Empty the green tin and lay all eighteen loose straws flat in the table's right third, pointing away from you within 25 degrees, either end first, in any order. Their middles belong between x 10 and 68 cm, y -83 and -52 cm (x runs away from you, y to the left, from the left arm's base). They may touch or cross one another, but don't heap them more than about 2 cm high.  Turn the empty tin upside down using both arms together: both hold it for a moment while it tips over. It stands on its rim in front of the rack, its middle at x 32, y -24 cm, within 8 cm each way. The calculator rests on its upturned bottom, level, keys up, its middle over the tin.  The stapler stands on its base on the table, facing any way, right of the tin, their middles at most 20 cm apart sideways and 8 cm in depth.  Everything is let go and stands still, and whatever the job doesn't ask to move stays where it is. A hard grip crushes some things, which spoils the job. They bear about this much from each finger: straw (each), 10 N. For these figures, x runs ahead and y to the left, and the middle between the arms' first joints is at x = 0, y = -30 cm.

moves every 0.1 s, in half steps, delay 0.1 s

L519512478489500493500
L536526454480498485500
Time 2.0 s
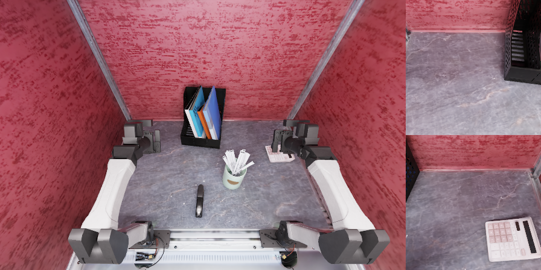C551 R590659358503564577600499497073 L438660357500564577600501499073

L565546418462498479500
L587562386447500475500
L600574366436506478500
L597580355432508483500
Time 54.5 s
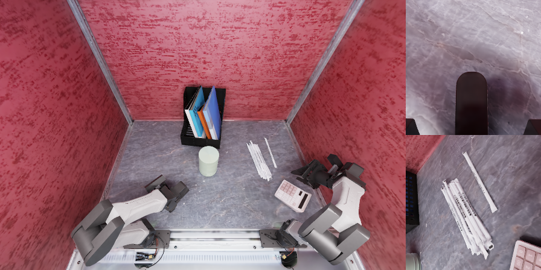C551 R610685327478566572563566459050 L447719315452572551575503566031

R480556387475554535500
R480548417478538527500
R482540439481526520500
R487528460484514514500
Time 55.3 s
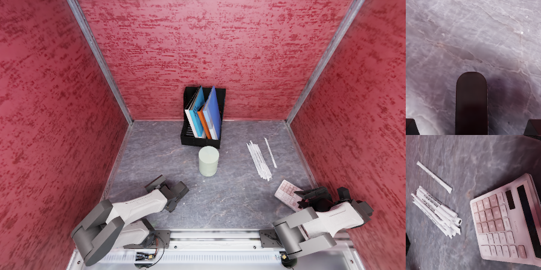C551 R609693310491571570538568437052 L447719315452572551575503566031

R493510491491500509500
R493510491491500509500
R495508493493502507500
R497506496496500503500
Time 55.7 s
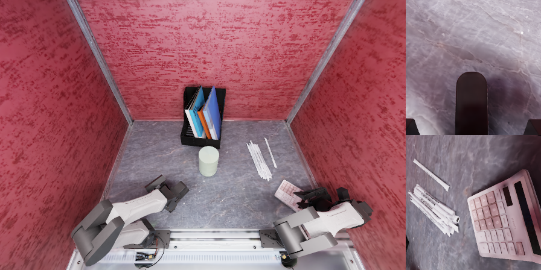C551 R608694309490572569536567435052 L447719315452572551575503566031

hold
hold
hold
hold
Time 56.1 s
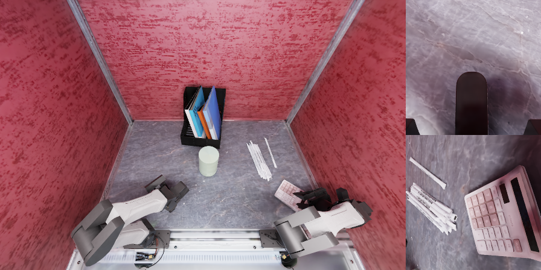C551 R608694308489573567535566434052 L447719315452572551575503566031

hold
R520480486502498484500 L499486496
R540460473506496469500 L495474493
R564464474517500450500 L500458500
R579476482528500435500 L509446511
R578508502535496432500 L546430520496516498490
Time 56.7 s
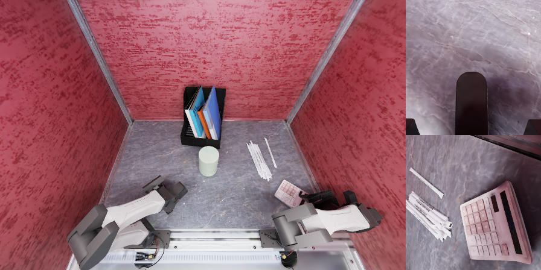C551 R615691304504571570544562435052 L445715312451572549575507566031

R582534519539494430500 L575420526491534495490
R574546534534498456500 L600418519484554496490
R576542538529504478500 L610424510478566497490
R560538536522504485500 L611430496476572501490
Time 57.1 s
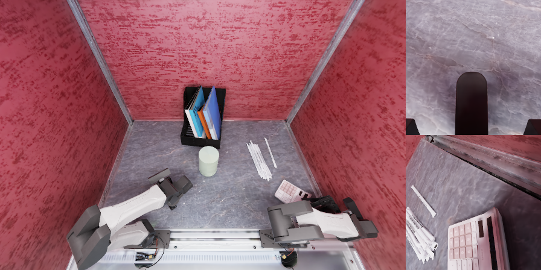C551 R622701305517559579553562442052 L457703316463576554588509547031

R540544533516504486500 L612432492476574501490
R517540528512500485500 L618432491478576499490
R515528524510500483500 L622432493480578497490
R520516519508500485496 L633444499484580496490
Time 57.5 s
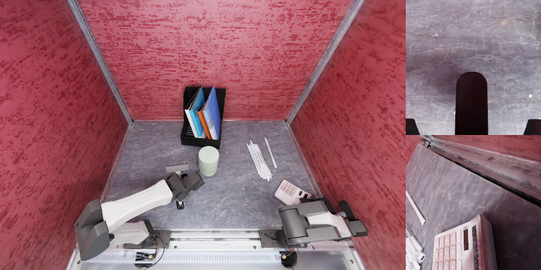C551 R623710308517557581552564444052 L471694315481582555598513515031

R518510514508500485500 L645456502487582494490
R519508512507500489494 L664474511491582491490
R515508510505500493500 L683484519494582485490
R511502509505498495500 L699492534501574478490
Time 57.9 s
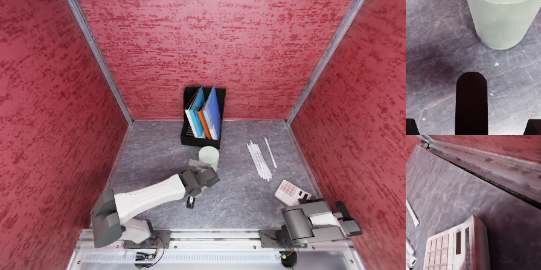C551 R624714309520555581554563444046 L490690314499587549595515474031

R509496509505498495500 L708494543508566473490
R505496507505498495500 L705500567514546468490
R503496506 L699502586518530466490
R501496506 L682510610523514465490
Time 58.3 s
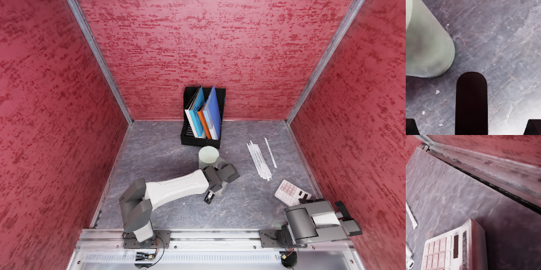C551 R625714310521554582555563445046 L515695320517588545584511447031

R501496506 L667516626525504465490
R501496506 L646524634526496467490
R499496504 L629530643526492467490
R500496502502500500460 L607524625526492467490
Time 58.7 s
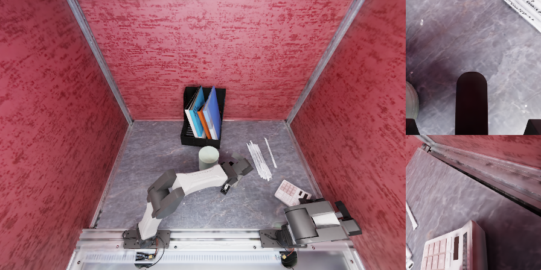C551 R626714310521553582556562445046 L535704335525583549583509444031

R500496502502500500460 L592514604526492467490
R500498502502500500468 L568510569522494473490
R500498500500500500473 L556510548517496476490
R500498500500500500473 L546504536515496480490
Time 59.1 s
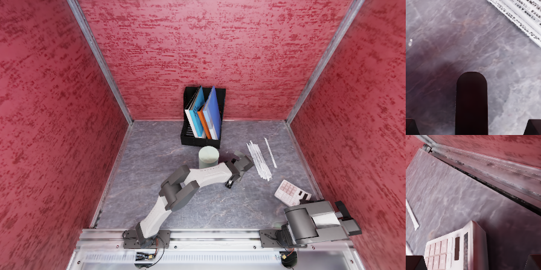C551 R626714311521553583555563446028 L543714346527579554584507447031

R500498500500498500473 L536506531512496481490
L529508526512496485490
L525510523510496487490
L525508523510496487490
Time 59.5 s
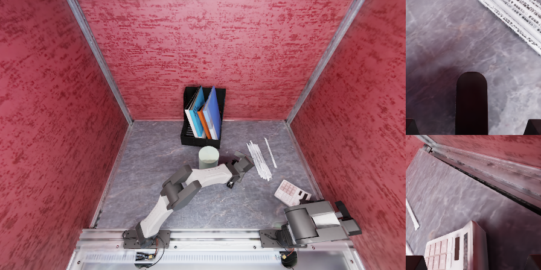C551 R626714311521552583555563446028 L544717347530577556585506447031

L527506524510498487490
L525508521510498487490
L524512521507498489490
R504500499 L522510519507498491490
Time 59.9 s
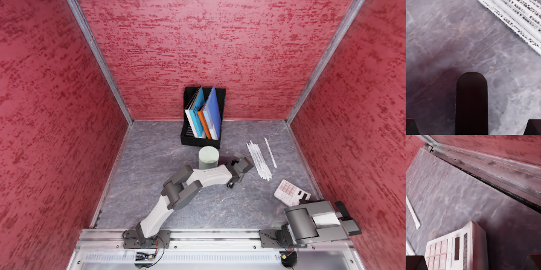C551 R625714311520552583555564446027 L545718347531576557585505447031

R506500499 L520508517505498491490
R506500499 L518506514505498493490
R504500499 L516506514505498493490
R504500499 L516506514505498493490
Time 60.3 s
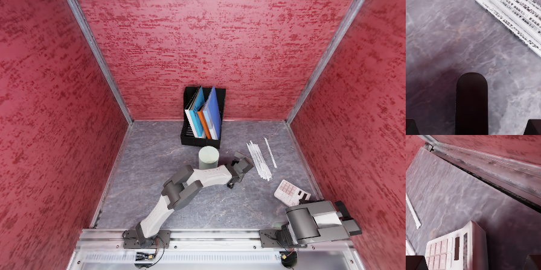C551 R625714311519552583555564447027 L546718348531575558585505447031

R504500499 L516506514505498493490
R504500499 L515504512503498492490
R504500499 L511504509
R504500499 L507502507
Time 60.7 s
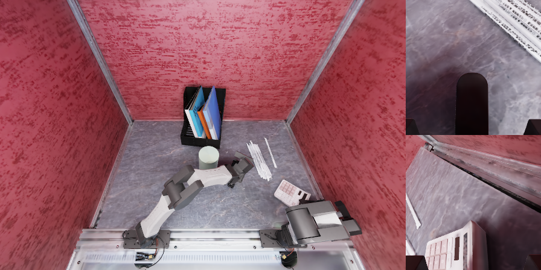C551 R625714311519552583555564447027 L547719349533574559585504448031

L503504504
hold
hold
hold
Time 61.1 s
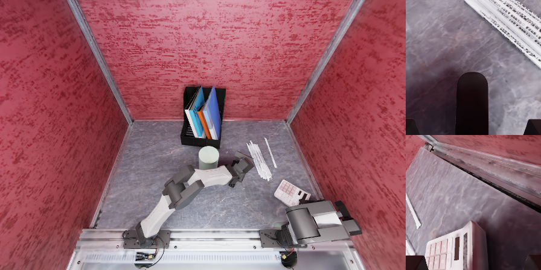C551 R625714311519552583555564447027 L548719350534573560585503448031

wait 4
R502486500498502502490 L498500498500500502528
R502472500497502506490 L498498498500500502528
R502460500498502502490 L496494498500500502527
R494454501502500502490 L501490496498500502507
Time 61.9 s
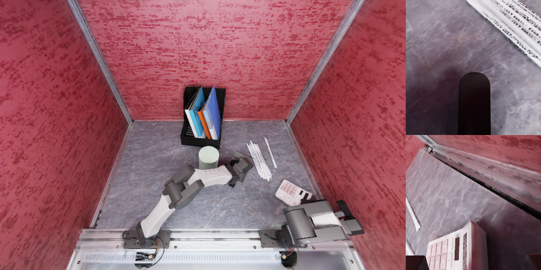C551 R628710310522553582558561445026 L547719351533573560586503449060

R483450504505498491490 L501464492
R481444506507496481490 L501438492498502504500
R483434506509492463490 L501412492
R485428508510490453490 L501392492
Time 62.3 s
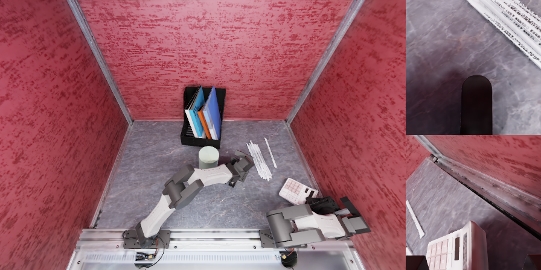C551 R629702310529549582567551446026 L548717351532573560586504449058

R483428508511488447490 L499376492500502498500
R477428509511486445490 L495362489502500496500
R463434521512478457490 L492330499506490485500
R449440534512472469490 L491304509507482475500
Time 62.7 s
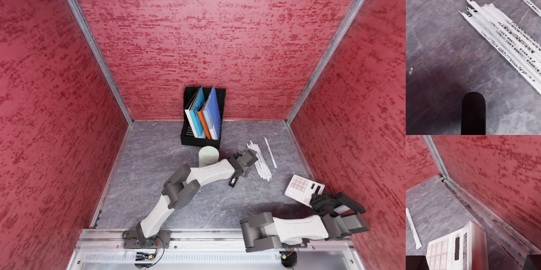C551 R630687310544531585584519450026 L550703352533573560586503450058

R426444559514456498490 L472290515510474471500
R409438577514446516490 L453288520510468469500
R396428586512440530490 L401330520505492489500
R393426583512440536490 L361372516501518508500
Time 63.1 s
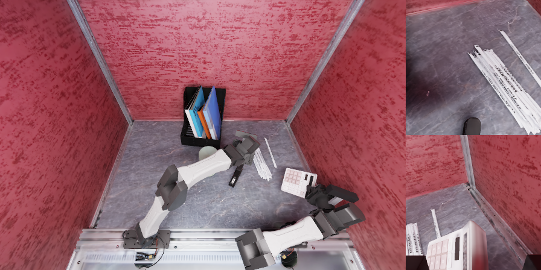C551 R618678321520526595595517476026 L548675357536564568591491460058

R392428573507444537490 L329416512499544524500
R391428567505448537490 L322446503498562532500
R382424559501448536490 L328468488500566530500
R378422553499448536490 L340472476503566527500
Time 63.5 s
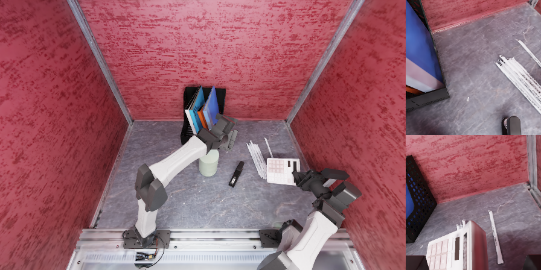C551 R602669331487525596595530505026 L522665365538567563587497450058

R375424547493450535490 L347476470502542518500
R374426542489452535490 L348472477503520510500
R368432542484454534490 L347476480505494505500
R368436542480456534490 L343482484504476501500
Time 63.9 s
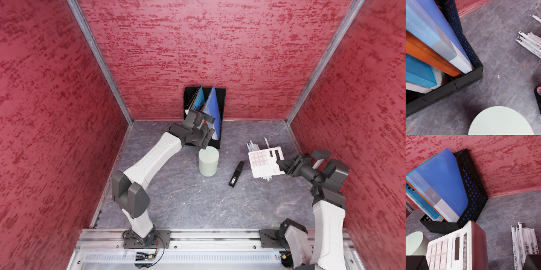C551 R578658340450526583582545535026 L491664367539571558581504442058

R366446553472464529490 L348488487506460499500
R367456566467472522490 L354488493509450495500
R365478578462482513490 L380488495511446493500
R365498581461492507490 L398486497513444492500
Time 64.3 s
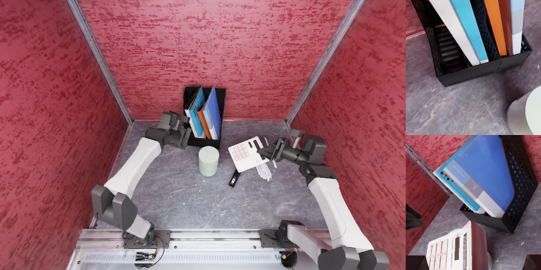C551 R558651349432530567569556545026 L469666367525572565592503460058

R365520576460500501490 L436480498513458492500
R364538567460504497490 L460476497513470494500
R374550554463508493490 L478474497513482496500
R383556546465510491490 L485474494510488497500
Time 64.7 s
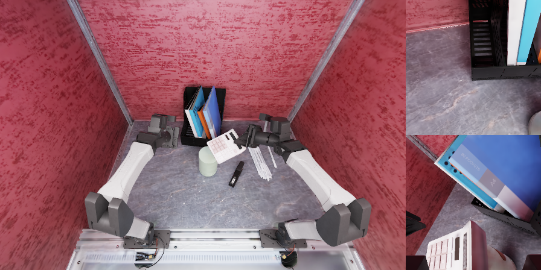C551 R534654361428542555568561542026 L458667367513570570598501481058

R418554530473512492490 L485476490508490497500
R445552519478512495490 L485478490508490497500
R477552507484512498490 L489478489508492499500
R489550505490510503490 L494478487508496499500
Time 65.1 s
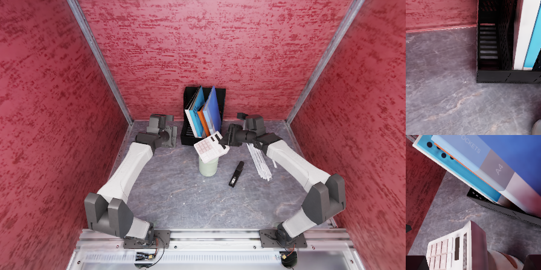C551 R520665366433553551573560533026 L456667368509569572599500487058

R492544501491506505490 L498478488508498501500
R490542497491504507490 L498478486508498501500
R488532496493502507490 L498478486506500501500
R488526498495502507490 L500478486506500499500
